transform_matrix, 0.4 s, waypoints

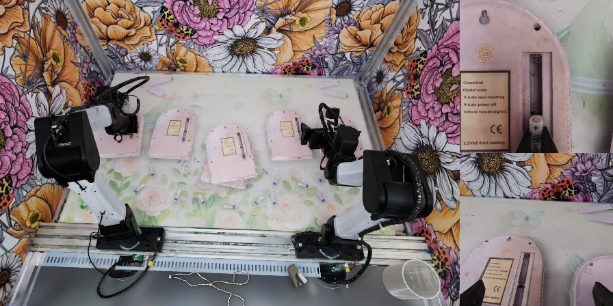R 388 -288 115, 94 19 -30, 18 -98 -5, 93. L 394 388 50, 45 4 -89, 10 -100 0, 10. Camera -167 -12 842, 51 2 -86, 4 -100 0
right matrix: 0.301 0.179 0.937 0.388 0.008 -0.983 0.186 -0.288 0.954 -0.048 -0.297 0.115; gripper: 0.093
left matrix: 0.890 0.098 0.446 0.394 0.088 -0.995 0.044 0.388 0.448 0.000 -0.894 0.050; gripper: 0.010

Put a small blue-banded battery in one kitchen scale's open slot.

right matrix: 0.300 0.179 0.937 0.388 0.008 -0.983 0.186 -0.288 0.954 -0.048 -0.296 0.115
left matrix: 0.886 0.096 0.453 0.392 0.086 -0.995 0.044 0.388 0.455 0.000 -0.890 0.048; gripper: 0.000
